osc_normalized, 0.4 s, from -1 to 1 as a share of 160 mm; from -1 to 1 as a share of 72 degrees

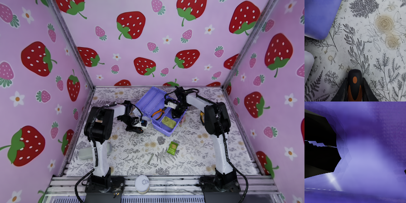R 430 -108 30, 3 26 -96, 82 -56 -12, 26. L 322 140 16, -17 -53 -83, -96 29 1, 23. Camera -124 53 877, 63 0 -78, -1 -100 0

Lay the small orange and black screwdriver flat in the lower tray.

[0.000, 0.000, 0.000, 0.000, 0.000, 0.000, 0.42, 0.012, -0.006, 0.168, 0.000, -0.003, 0.000, 0.86]
